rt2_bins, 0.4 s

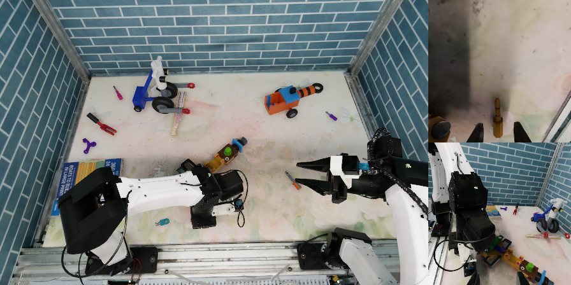R 142 -165 283, 24 97 -10, 96 -22 18, 32. L 114 75 32, -2 9 -100, -99 -13 1, 29. Camera -100 31 833, 51 0 -86, -2 -100 -1

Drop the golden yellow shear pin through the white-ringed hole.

0 128 128 128 128 128 128 165 128 129 121 128 128 128 175
